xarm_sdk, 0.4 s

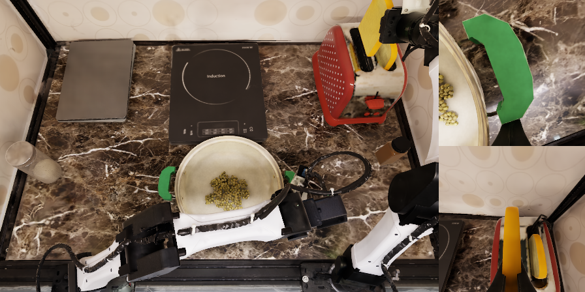R 531 -386 324, 80 3 -59, 4 -100 0, 11. L 156 -176 67, 31 -16 -94, -39 -92 3, 0. Camera -6 -8 847, 40 0 -92, 0 -100 -1
right.set_servo_cartesian([530.6, -385.8, 323.6, 179.8, -53.5, 2.5])
right.set_gripper_position(96)
left.set_servo_cartesian([156.4, -175.7, 67.5, 178.3, -20.3, -22.7])
left.set_gripper_position(0)

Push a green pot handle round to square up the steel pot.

right.set_servo_cartesian([530.7, -385.8, 325.9, 179.5, -54.1, 2.9])
right.set_gripper_position(92)
left.set_servo_cartesian([164.8, -170.7, 64.5, 180.9, -20.9, -22.8])
